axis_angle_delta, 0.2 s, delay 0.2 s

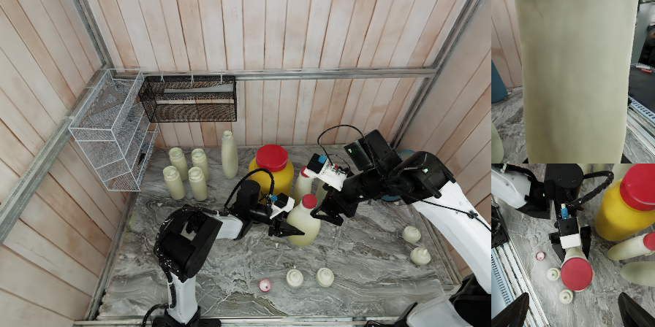R 240 -58 338, 25 53 -81, 88 -46 -3, 90. L 257 -31 179, -29 -96 -4, -96 29 0, 44. Camera -139 101 911, 66 4 -75, 3 -100 -3

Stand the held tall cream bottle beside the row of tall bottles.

right position: 0.6 0.7 -0.4; rotation: 0.17 -0.37 0.91 2.3; gripper: 9.0
left position: 0.0 0.0 0.0; rotation: 0.40 0.38 0.83 0.1; gripper: 0.0
